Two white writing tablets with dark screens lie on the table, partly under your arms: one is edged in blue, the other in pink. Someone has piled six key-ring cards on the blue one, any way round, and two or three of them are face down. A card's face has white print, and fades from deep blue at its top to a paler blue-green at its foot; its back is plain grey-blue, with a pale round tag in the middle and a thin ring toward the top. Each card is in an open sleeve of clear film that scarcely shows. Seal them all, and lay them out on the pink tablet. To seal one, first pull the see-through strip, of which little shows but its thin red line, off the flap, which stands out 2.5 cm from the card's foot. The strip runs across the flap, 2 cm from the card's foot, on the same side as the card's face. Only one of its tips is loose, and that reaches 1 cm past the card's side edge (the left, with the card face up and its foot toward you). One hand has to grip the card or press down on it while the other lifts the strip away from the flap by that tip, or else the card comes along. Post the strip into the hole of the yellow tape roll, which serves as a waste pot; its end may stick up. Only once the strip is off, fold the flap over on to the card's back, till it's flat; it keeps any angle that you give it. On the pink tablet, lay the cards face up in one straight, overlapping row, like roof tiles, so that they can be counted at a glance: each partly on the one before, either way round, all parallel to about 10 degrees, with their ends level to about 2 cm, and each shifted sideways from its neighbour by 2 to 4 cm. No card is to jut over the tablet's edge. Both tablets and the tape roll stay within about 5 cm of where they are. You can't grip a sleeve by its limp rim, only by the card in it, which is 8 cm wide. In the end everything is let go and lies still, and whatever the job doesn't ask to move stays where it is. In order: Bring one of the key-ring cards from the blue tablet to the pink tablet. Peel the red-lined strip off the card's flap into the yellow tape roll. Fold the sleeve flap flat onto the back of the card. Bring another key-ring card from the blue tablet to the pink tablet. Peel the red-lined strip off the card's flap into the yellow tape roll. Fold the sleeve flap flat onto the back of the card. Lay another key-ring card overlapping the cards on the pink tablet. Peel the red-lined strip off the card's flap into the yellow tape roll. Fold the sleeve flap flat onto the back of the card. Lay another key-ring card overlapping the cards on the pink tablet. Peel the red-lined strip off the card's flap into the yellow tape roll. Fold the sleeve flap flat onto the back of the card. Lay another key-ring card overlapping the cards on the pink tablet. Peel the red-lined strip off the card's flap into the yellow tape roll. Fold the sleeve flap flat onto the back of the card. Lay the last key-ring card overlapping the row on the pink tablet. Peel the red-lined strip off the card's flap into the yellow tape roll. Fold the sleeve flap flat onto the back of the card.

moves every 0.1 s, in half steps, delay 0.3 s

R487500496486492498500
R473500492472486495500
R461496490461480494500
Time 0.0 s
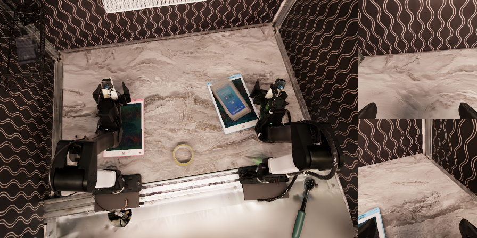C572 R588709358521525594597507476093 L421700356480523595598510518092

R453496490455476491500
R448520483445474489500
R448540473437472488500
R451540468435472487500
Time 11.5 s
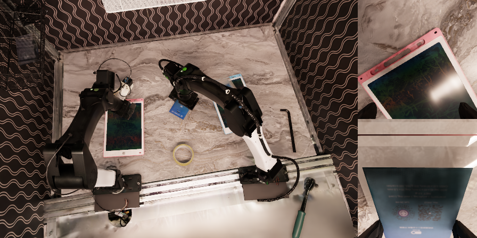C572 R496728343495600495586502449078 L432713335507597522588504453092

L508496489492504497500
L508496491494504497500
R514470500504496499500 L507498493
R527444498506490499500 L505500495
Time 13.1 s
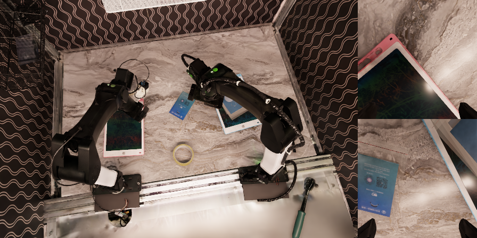C572 R518710338496600508596506472091 L446714331511599511583497444092

R534454514522470504494 L550502516506488503500
R524466512522468504494 L554504515506486503500
R525472508524464502494 L572504518506488503500
R522470512522472504494 L556502515506490503500
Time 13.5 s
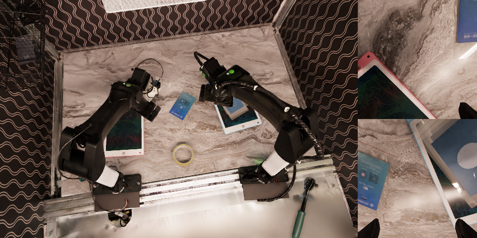C572 R527705337494599515598509485083 L458715332511599510583497444092

R512468516523472506494 L552502517506488503500
R503472521525470506494 L556502517506488503500
R501478516526468504494 L566504519506488503500
R501476516521474506494 L555504513503490505500
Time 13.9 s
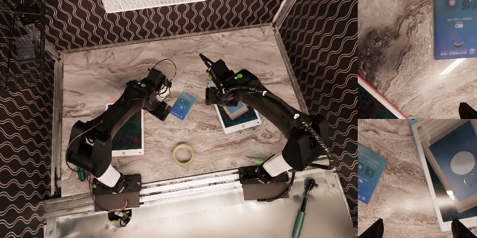C572 R531703336491598519600509499074 L469715332511599511583497445092

R499472520521476506494 L541504511503490505500
R499474520521478506494 L528502513503488505500
R499476516519480505494 L526504512503490505500
R500476514519482507494 L523506508503492505500
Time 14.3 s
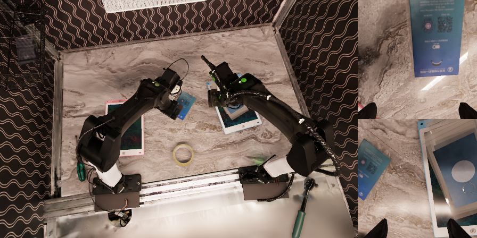C572 R531703336488596524599509512065 L481716334511599512583497445092

R497474516517486507495 L519506505501492506500
R497474516517488507500 L511504506503492507500
R497474516515488507500 L509502508503492507500
R498476514515488507500 L507504507503494505500
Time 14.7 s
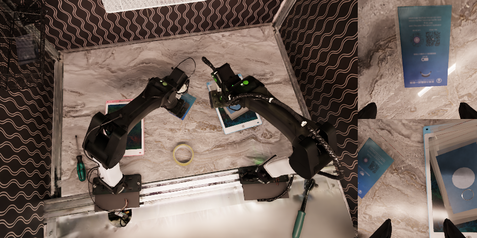C572 R532703336486595527598508520057 L486716335512599512584497446092

R498476514513490506500 L507504509503494505500
R498476514513490508500 L509504510503494505500
R498476514513492508500 L503504507503494507500
R498476514519480507495 L497504506503494507500
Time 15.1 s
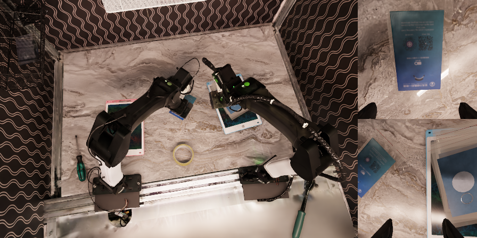C572 R531703337485594529597508525055 L490716335511599512585497447092

R496474513527466508495 L493504505503494507500
R496474513533456509494 L491504507503494505500
R491470517537450510494 L491504507503494505500
R487468520539446510494 L491504507503494505500
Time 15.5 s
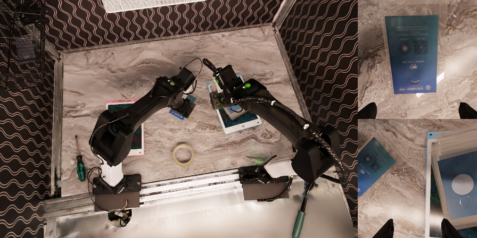C572 R532704337484594531595506530052 L492716335511599512585497447092

R482466521541444511494 L491504505503494505500
R482466521533456511494 L493504503
R483466519527470510494 L494504501
R481464519520482511494 L496504499
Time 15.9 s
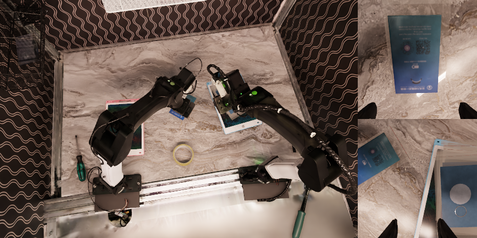C572 R533704336476590537587503549044 L491716335510599513586498448092

R485470516515488508494 L498504498
R488470512513490510494 L498504498
R490470513511492510494 L498504498
R492474511511494508495 L498504498
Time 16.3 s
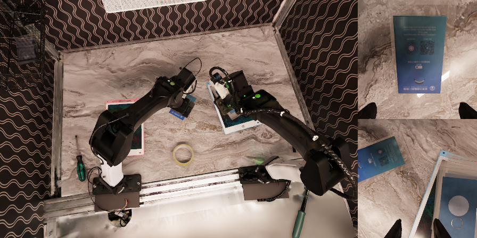C572 R532704337470587540580500560035 L490716336508599514586500450092

R495482507507498505500 L498504498
R495490505
hold
hold
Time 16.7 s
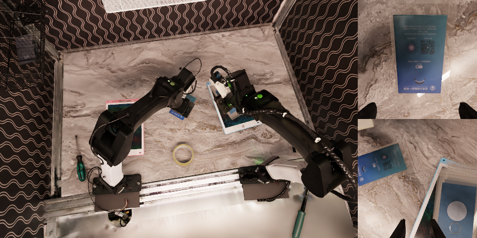C572 R531701339466584543578500562027 L490716336508599514586500450092

hold
L506522503
L507542505
L509554506
L511550508
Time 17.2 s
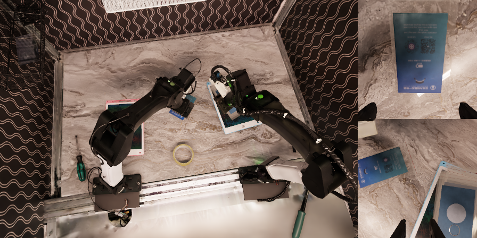C572 R531700339465583543578500563027 L490717336508599514586500450092

L513536510
L515524510
L511518508
L509516506
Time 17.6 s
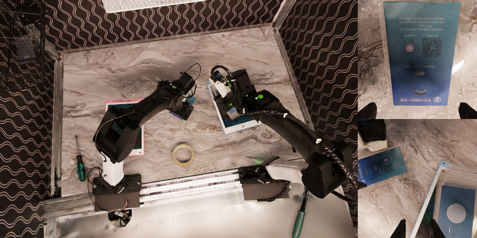C572 R531700339465583543578500563027 L490725335506599512586500450092

L507516505
L508518503
L506518503
L506514501
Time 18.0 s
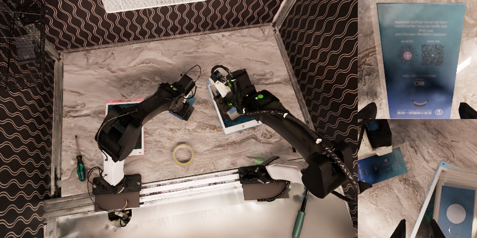C572 R531700339465583544578500563027 L491729336507599513586500450092

L506508503
L506502503
R502504498 L504502501
hold
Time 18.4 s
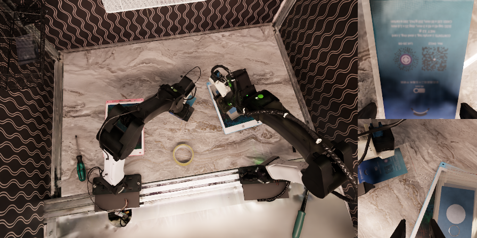C572 R531700339465583544578500563027 L491731336508599513586500450092

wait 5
L500502498498500500492
L500502498498500500492
L500502498498500500484
L498502498498500500484
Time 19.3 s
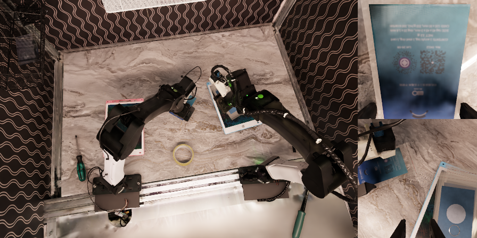C572 R531700339465583544578500563027 L491731337508599514586500450091

L498502498498500502484
L498502498498500502487
L498502498498500502492
L498502500500500500492
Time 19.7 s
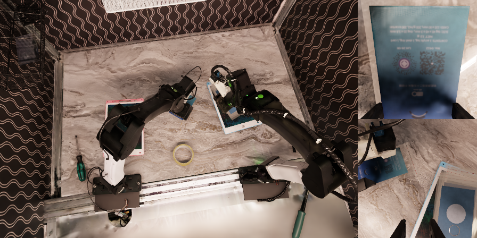C572 R531700339465583544578500563027 L492731337508599514586500450075

L500502500500500500492
hold
hold
hold
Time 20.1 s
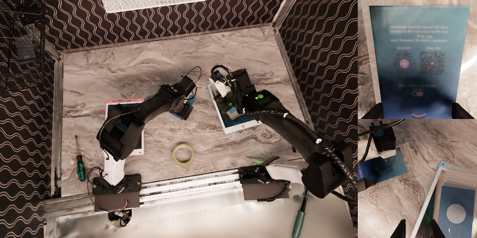C572 R531700339465583544578500563027 L492731337508599514586500450075

L498476500
L498452500
R477504502 L490426500495504495490
R454506507 L485404504494510489490
R435506512 L475410504489520478490
R422492520505500505500 L460418508486524471490
R421478528509502508500 L454428507485530467490
R422474530511504508500 L463434504485532465490
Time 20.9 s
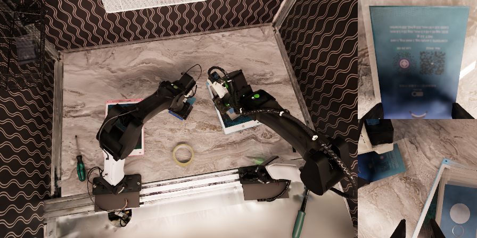C572 R529704338467585541578500563027 L490727336508599508585497448075

R441476527511504508500 L484440499493528468490
R447478524509504508500 L490442498495528471490
R454480521509504506500 L492446499496526473490
R450478522509502506500 L489446502496524473490
